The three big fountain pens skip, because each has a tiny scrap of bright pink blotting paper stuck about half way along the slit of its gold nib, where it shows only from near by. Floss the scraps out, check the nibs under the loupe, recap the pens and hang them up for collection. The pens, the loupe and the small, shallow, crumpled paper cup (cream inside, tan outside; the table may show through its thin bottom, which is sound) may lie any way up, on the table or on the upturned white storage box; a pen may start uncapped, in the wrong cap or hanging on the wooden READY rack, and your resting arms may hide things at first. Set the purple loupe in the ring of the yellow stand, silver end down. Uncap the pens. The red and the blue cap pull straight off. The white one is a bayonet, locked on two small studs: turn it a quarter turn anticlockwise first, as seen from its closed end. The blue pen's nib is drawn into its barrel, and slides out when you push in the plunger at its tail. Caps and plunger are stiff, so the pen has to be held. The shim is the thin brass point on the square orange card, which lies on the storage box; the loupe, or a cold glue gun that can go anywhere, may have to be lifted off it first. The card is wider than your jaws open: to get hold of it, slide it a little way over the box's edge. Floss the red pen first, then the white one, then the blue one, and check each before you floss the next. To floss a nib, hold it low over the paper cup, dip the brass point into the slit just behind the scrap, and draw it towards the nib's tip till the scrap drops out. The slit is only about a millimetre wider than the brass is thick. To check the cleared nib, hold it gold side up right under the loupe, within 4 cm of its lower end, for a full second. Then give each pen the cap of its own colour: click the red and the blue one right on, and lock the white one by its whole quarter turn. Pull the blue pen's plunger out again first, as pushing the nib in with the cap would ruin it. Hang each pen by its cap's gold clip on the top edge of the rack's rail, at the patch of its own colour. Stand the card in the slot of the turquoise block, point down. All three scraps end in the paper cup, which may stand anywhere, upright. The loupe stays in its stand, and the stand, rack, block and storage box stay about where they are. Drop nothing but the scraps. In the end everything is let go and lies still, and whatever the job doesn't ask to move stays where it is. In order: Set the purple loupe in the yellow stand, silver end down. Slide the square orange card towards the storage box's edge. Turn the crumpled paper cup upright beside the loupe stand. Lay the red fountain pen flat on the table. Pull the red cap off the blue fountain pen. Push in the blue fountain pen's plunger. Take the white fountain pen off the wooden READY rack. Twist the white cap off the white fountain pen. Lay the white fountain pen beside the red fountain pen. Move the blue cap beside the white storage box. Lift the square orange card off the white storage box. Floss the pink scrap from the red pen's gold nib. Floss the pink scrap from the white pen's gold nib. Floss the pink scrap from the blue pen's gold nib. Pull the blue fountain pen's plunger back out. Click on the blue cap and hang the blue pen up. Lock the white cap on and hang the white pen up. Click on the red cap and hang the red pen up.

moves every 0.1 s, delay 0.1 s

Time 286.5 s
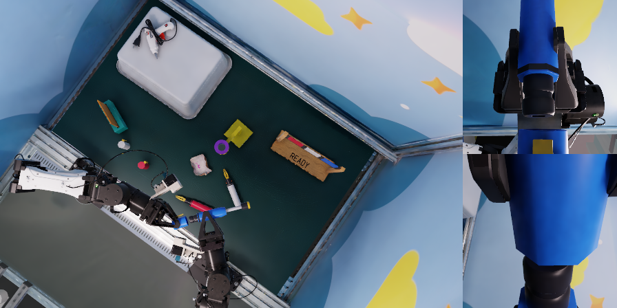C586 R484755231480506598500400507026 L467755219587499451500400502027

R488500499500495499490 L501502500
R492500499500497500490
R496500500
R497500500
R497501500
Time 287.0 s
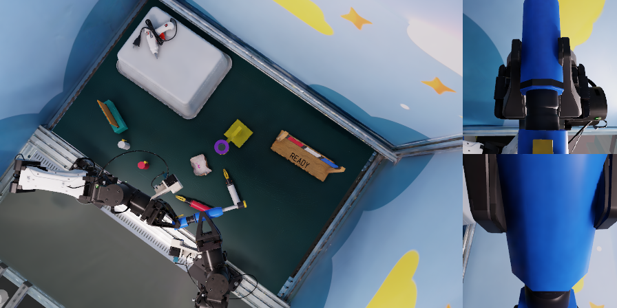C586 R482755231477506597499400506026 L467755219587499451500400502027

R497501500
R498501500
R498501500
R498500500
R498500500
hold
